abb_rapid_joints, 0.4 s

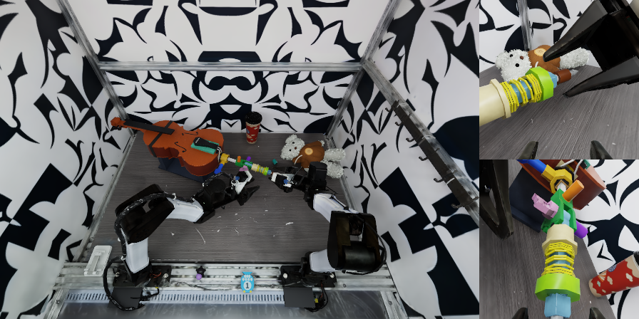R joints -4 82 37 16 -58 -69, 352 -187 172, 53 81 -26, 70 -25 66, 40. L joints -49 109 48 56 10 2, 310 -108 156, 50 -86 -12, -87 -50 -1, 35. Camera -137 -39 897, 61 -1 -79, 0 -100 1
T_ROB_R: MoveAbsJ [-4.2,82.2,36.7,16.2,-57.8,-68.8], vmax, fine, tool0;
T_ROB_R: g_MoveTo 39.6;
T_ROB_L: MoveAbsJ [-49.1,109.5,48.4,55.7,10.4,1.9], vmax, fine, tool0;
T_ROB_L: g_MoveTo 34.6;

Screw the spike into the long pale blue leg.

T_ROB_R: MoveAbsJ [-3.4,84.5,24.4,47.3,-48.6,-74.6], vmax, fine, tool0;
T_ROB_R: g_MoveTo 39.8;
T_ROB_L: g_MoveTo 35.1;
